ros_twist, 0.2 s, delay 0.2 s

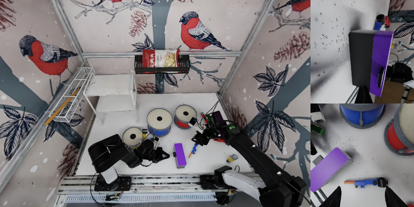R 215 -186 178, 31 39 -87, 76 -64 -1, 62. L 141 -20 55, 7 -90 -43, 4 -43 90, 0. Camera -124 59 879, 65 -1 -76, -1 -100 0

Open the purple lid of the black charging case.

right_twist: {linear: {x: 0.000, y: 0.000, z: 0.000}, angular: {x: -0.01, y: 0.00, z: -0.01}}
right_gripper: {position: 0.063}
left_twist: {linear: {x: 0.007, y: -0.089, z: 0.025}, angular: {x: 0.00, y: 0.00, z: 0.00}}
left_gripper: {position: 0.000}
